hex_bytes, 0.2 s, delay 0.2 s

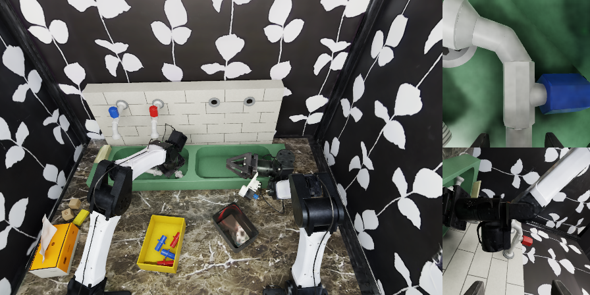R 32 667 522, -99 -5 11, 1 -93 -36, 56. L -213 855 647, -14 90 40, 71 -19 68, 44. Camera 889, 0 74 67, 100 0 0

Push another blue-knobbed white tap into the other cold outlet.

8516FC8E58017FC7FF43080580880D7F2815802FFF
